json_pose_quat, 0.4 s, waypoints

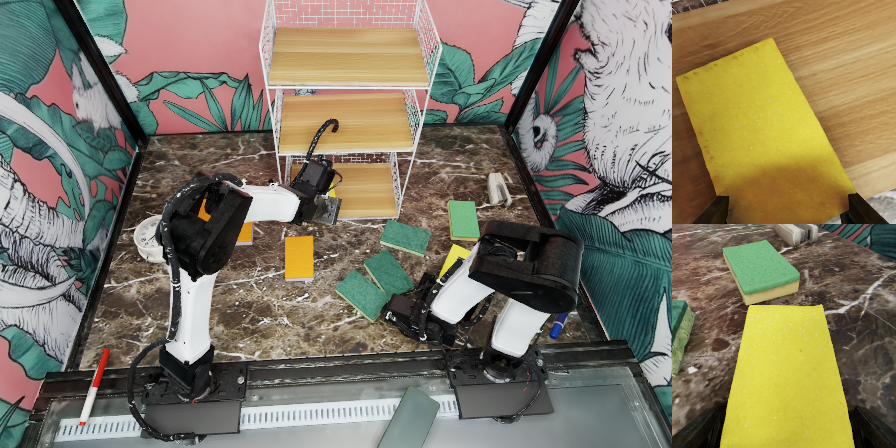R 194 -261 15, 76 -49 -43, -54 -84 0, 85. L 418 34 34, 58 -22 -79, -34 -94 1, 62. Camera -190 38 838, 57 -4 -82, -6 -100 0
{"right": {"position": [0.194, -0.261, 0.015], "rotation": [0.150, 0.811, -0.236, 0.513], "gripper": 0.085}, "left": {"position": [0.418, 0.034, 0.034], "rotation": [0.059, 0.931, -0.165, 0.319], "gripper": 0.062}}

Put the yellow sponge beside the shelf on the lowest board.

{"right": {"rotation": [0.152, 0.809, -0.238, 0.516], "gripper": 0.044}, "left": {"position": [0.418, 0.034, 0.035], "rotation": [0.058, 0.932, -0.163, 0.318], "gripper": 0.090}}
